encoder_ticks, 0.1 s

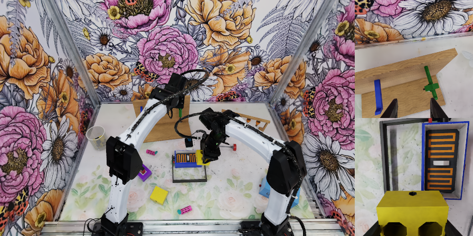R joints 33 108 92 -71 -17 -57, 278 -61 134, -10 27 -96, 100 2 -10, 62. L joints -29 121 126 -52 -17 -15, 505 75 263, 72 -5 -70, -11 -99 -4, 36. Camera -134 67 880, 65 -1 -76, -1 -100 0
2425,3275,3098,1236,1858,1405,62,1715,3425,3486,1454,1852,1877,36

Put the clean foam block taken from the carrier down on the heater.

2414,3350,3198,1211,1831,1395,52,1715,3422,3477,1463,1851,1876,36
